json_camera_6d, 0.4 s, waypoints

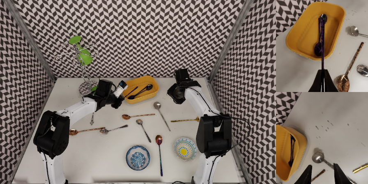R 205 24 950, -8 18 98, 70 71 -7, 39. L -93 38 965, 51 1 86, 70 58 -41, 4. Camera 889, 0 -62 -78
{"right": {"position": [0.205, 0.024, 0.950], "rotation": [0.713, -0.677, 0.183, 0.696, 0.714, -0.071], "gripper": 0.039}, "left": {"position": [-0.093, 0.038, 0.965], "rotation": [0.506, -0.812, -0.291, 0.698, 0.584, -0.414], "gripper": 0.004}}

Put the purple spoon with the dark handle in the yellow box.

{"right": {"position": [0.205, 0.024, 0.949], "rotation": [0.713, -0.677, 0.184, 0.696, 0.714, -0.070], "gripper": 0.040}, "left": {"position": [-0.035, -0.027, 1.032], "rotation": [0.441, -0.860, -0.258, 0.768, 0.510, -0.387], "gripper": 0.000}}
